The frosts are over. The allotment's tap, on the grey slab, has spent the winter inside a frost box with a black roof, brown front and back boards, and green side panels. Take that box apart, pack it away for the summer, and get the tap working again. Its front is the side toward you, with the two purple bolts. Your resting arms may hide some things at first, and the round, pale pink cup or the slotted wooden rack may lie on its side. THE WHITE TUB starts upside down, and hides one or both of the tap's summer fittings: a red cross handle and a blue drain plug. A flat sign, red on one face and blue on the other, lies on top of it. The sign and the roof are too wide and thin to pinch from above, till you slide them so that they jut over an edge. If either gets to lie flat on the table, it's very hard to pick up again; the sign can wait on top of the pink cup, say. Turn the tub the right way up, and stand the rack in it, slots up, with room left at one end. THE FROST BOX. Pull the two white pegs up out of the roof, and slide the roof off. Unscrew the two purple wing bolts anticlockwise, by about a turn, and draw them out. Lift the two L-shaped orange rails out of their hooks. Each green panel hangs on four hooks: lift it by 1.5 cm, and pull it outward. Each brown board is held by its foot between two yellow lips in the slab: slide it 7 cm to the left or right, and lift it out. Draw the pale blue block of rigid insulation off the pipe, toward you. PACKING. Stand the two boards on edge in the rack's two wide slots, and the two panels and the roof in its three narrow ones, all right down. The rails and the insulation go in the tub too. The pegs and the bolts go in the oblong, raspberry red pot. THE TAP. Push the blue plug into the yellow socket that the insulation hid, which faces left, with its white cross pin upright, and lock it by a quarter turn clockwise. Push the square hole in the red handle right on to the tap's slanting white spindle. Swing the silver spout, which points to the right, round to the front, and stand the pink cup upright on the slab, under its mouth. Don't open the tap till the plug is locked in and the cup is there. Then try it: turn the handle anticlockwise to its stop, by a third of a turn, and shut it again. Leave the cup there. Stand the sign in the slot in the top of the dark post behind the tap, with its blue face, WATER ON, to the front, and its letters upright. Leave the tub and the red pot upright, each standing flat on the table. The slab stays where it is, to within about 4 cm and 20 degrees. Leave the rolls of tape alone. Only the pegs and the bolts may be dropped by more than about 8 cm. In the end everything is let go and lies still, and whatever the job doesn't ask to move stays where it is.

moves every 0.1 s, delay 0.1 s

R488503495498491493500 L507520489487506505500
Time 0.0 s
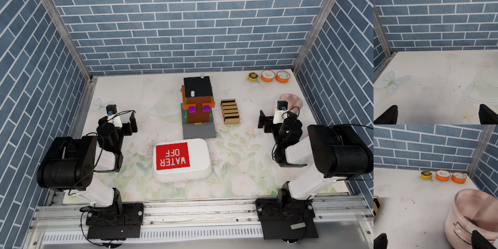C556 R591681390506520598599489496093 L430677386495516599600502505093

R476507490497482485500 L514540478474512510500
R460512478496471476490 L520536467470518516493
R451514469496463469490 L525530460469523519493
R444516460498457465487 L529523455469529520490
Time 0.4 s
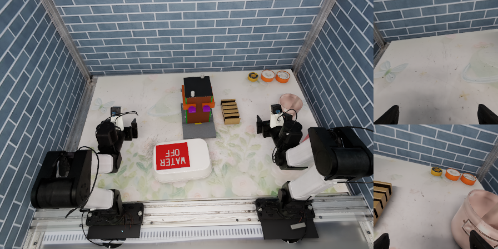C556 R583684384490525596595472517084 L433682379502535593599513492087

R439520455499452463492 L532520452468533521494
R435514455504450463488 L536519447467539521490
R435506456509448463491 L539518440467544521493
R436500458517448465487 L542516435467549519488
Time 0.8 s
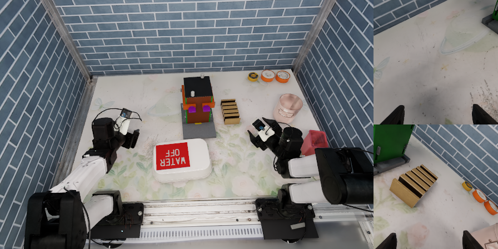C556 R566685373457529585562441551068 L442682368520560578587526458075

R437501458522449467491 L543512432468552516491
R438503459528450470488 L544508433471553512488
R439498459535451473491 L544507434472554508492
R442502458538453478488 L541506443477549503489
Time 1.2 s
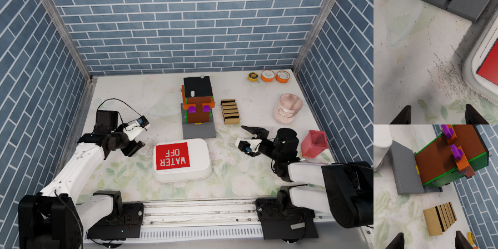C556 R550684363431529566519418555054 L453683355537580548557521421061

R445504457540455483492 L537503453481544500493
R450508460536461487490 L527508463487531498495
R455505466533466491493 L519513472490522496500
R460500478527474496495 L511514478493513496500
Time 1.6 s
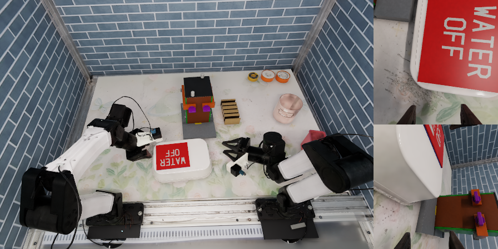C556 R531690348411528535480405526038 L463686344547587515519506402051

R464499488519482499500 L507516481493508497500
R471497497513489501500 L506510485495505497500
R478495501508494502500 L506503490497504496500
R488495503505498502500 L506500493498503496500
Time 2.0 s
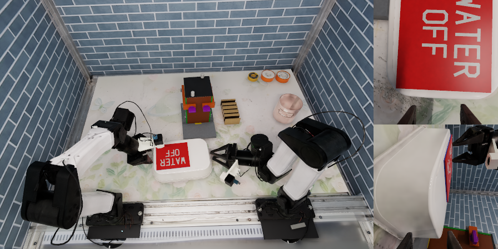C556 R522692344406526523476404511037 L463690341547588509515502401051

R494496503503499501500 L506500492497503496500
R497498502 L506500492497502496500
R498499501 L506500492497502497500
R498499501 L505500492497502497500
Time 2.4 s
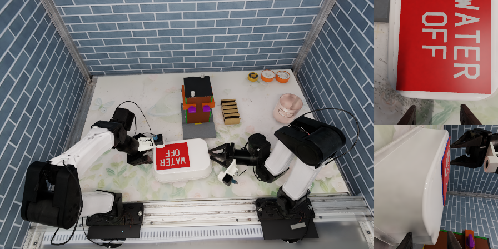C556 R521692344406525523477403508037 L464690341548587508514502401051

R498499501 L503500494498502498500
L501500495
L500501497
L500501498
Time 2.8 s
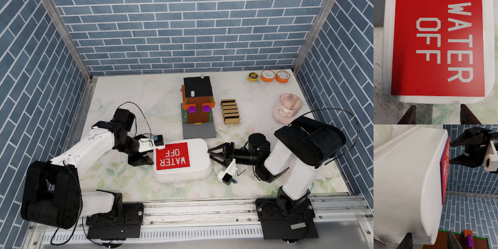C556 R520691345406524523477403507037 L465690340551586507512500401051

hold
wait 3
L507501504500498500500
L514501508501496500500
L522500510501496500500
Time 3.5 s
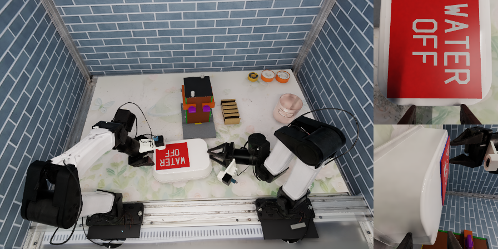C556 R520691345406524523477403507037 L466691339551586505512499401051

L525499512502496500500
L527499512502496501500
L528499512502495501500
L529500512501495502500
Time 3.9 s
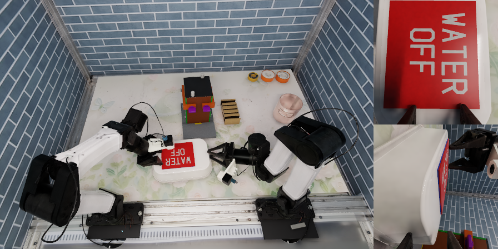C556 R520691345406524523477403507037 L476690340552585505510499401051

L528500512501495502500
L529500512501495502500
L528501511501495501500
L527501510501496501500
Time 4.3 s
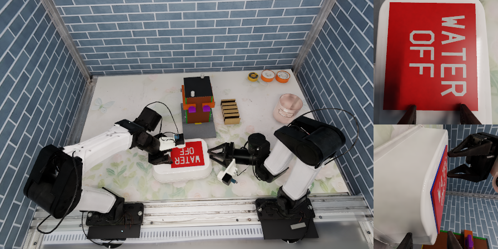C556 R520691345406524523477403507037 L486690341551586504510499401051

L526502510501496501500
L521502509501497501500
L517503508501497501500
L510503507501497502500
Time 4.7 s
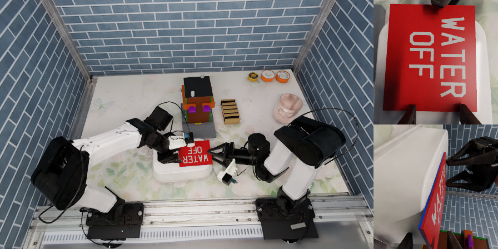C556 R520691345406524523477403507037 L493690342552586504510499401051

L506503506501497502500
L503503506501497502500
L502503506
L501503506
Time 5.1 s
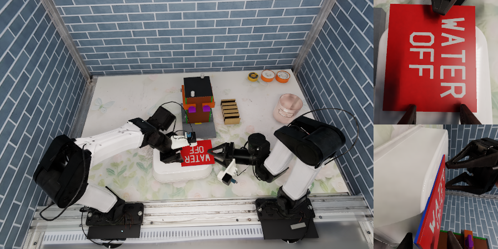C556 R520691345406524523477403507037 L494690342551586505511499401051

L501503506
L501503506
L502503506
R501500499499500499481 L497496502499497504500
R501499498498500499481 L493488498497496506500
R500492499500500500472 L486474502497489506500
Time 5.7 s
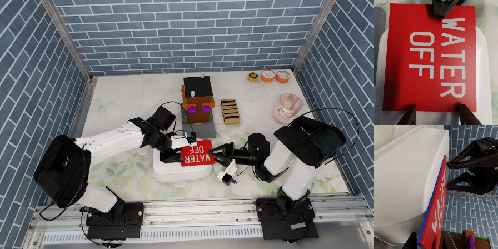C556 R520692344406526522476403509019 L493690341550587502512496401051

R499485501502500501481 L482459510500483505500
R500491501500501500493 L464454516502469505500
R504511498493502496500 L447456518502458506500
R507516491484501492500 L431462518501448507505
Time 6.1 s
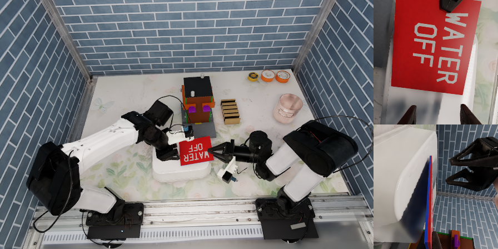C556 R519685345404520522480402501004 L488680341546589508527495404051

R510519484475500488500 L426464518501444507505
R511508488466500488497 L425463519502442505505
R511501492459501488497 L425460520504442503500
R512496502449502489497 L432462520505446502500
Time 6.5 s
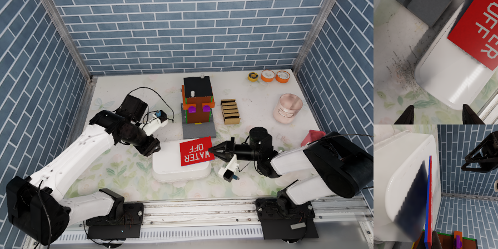C556 R520682344406527519475404512004 L466670345532591528572496431057

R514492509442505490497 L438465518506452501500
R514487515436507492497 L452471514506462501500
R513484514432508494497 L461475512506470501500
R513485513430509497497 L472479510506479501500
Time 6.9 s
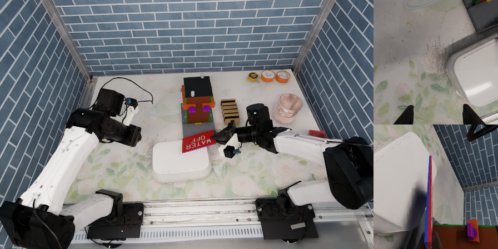C556 R522673356410542508471426560004 L449662348515590540596497472057

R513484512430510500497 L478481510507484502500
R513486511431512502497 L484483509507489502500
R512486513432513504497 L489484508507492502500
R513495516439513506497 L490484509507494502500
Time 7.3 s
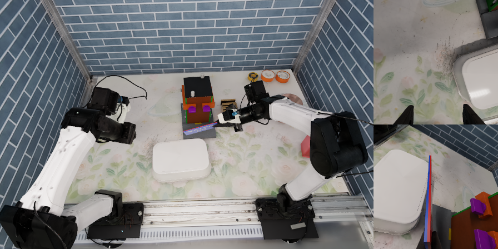C556 R525669366410544493480474595004 L446661349511591541598497481057

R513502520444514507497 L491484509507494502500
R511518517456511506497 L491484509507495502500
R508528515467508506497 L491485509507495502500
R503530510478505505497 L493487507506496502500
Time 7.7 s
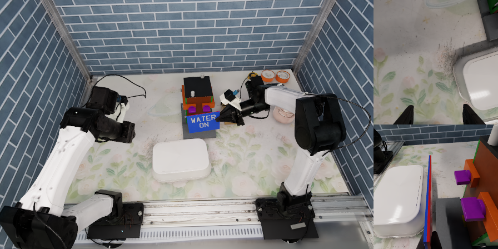C556 R528677375408538487493517598004 L444659350510590543599498483057

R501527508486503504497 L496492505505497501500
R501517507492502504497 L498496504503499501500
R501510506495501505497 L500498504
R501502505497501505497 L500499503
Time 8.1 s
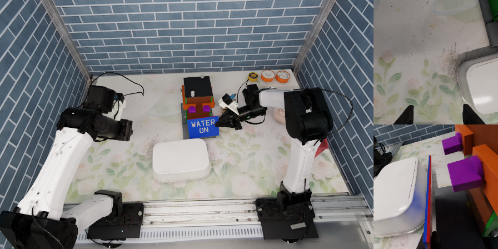C556 R528687376409537484494528596004 L443657350507588546599500486057

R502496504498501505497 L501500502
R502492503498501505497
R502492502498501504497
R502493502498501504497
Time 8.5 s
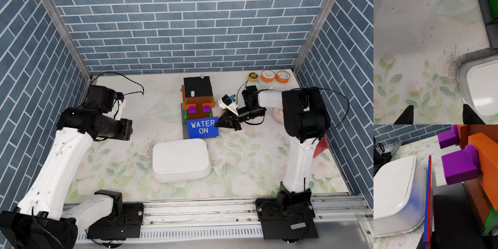C556 R528688377408537484494528596004 L443657351507588547599500486057

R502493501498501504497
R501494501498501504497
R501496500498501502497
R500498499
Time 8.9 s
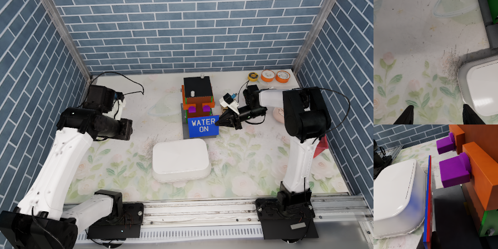C556 R528686377407534485494528596004 L443657351507588547599500486057

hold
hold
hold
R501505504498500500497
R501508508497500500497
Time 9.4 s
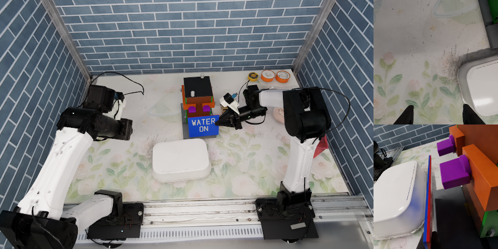C556 R528686377407533484494529595004 L443657351507588547599500486057

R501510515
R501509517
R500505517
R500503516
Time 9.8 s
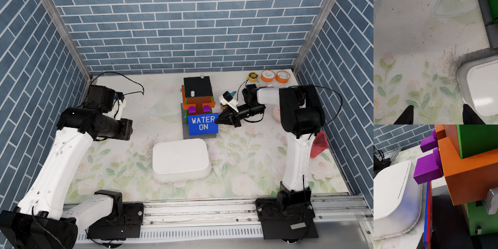C556 R528689383407533484495532595004 L443657351507588547599500485057

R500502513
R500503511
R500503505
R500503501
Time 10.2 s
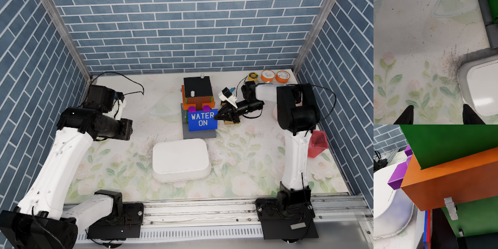C556 R528689388407532484495532595004 L443657351507588547599500485057

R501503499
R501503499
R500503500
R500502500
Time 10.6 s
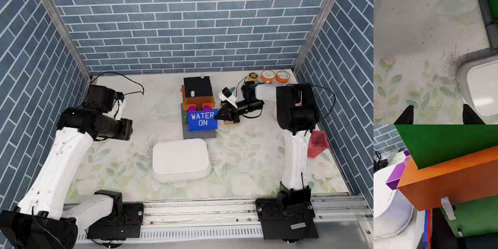C556 R528689387407532484495532595004 L443657351507588547599500485057

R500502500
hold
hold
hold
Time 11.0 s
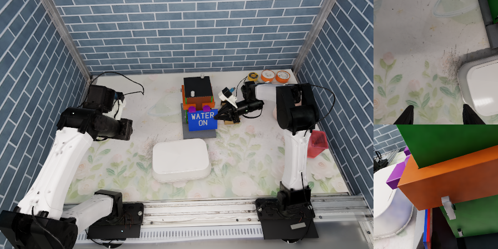C556 R528689387407532484494532595004 L443657351507588547599500485057

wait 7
R500501500501500499517 L505506495493493492500
R500501500501500499517 L509511489485486485500
R500501500501500499513 L512518487476475478494
L513520487470467474494
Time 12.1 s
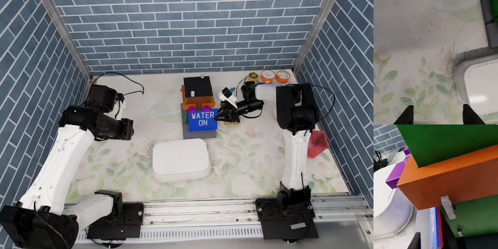C556 R528689387407532484494531595019 L444660350510591541599493492056

R510494494496500499500 L514518489467461473490
R519486488492499499500 L515516489465458473493
R530478494489501497500 L516515489464456475490
R536474502487504495500 L516515488463455477493
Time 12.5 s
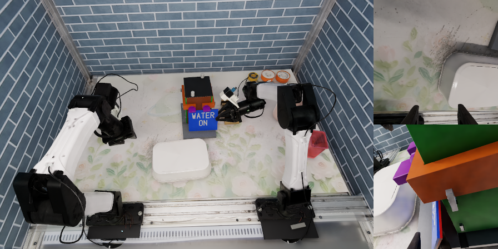C556 R532686387407533483495534594019 L447670348524596512588474540042

R528476494475507490500 L516514488461454479490
R517479481462509485500 L516513489460454480493
R508482472452513481500 L516513488458454482491
R503476470448515478500 L516514488457454483494
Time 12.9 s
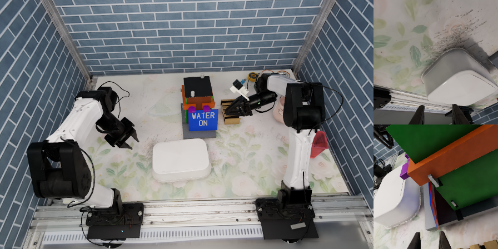C556 R541683387410539482510559580019 L450678347541591492556482581030

R501471472450519476494 L516515486454454485491
R500471472450522475494 L516516485452455486493
R498479472451525474495 L516515486450455487491
R496488470451528473500 L515513487449456487494
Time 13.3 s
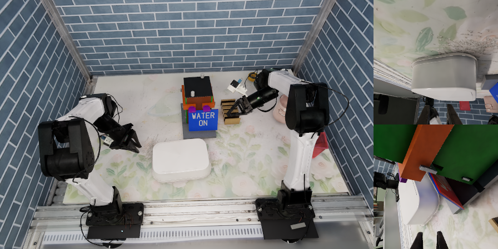C556 R541678382416549478535581548014 L452685345557580480521510597020

R493499470451530473500 L515513489449457488492
R490505473455532473500 L514512491448457489494
R488511475458535473500 L514512491448460490494
R486515476461538473500 L513511491448463490500
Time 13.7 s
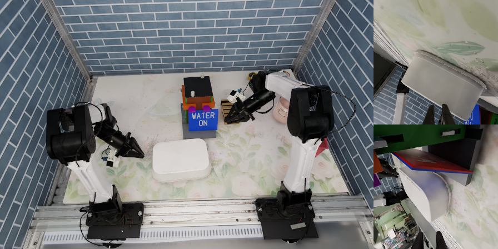C556 R538680370426561471566575488013 L455694342576559474483558580008

R484518478464541473495 L511508492455469491500
R482519480466544474495 L510504492461475492500
R482519481468547476500 L508498495470481494496
R481519482470549478500 L507495495476486495500
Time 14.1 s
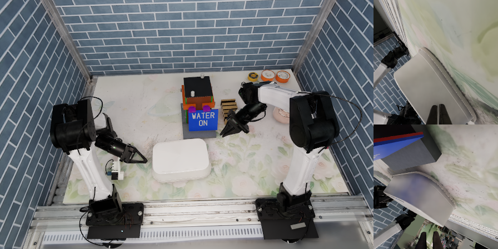C556 R532688359435570471569539439006 L458699339586545476471582550000

R482518481473547480500 L505492496482490496500
R483517480476545483500 L504491496485492496500
R486513485481538487494 L503490496487494496500
R490508490486531490494 L503491495488495496500
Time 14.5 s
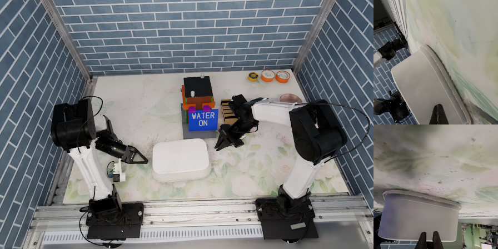C556 R528695349440575474548508413003 L458700340587543477470584544000

R492503497492523493500 L504490495489496496500
R495500499496516496500 L504490495489496496500
R497496500499510498500 L503490494490496496500
R499495502501506499500 L502491494491497497500
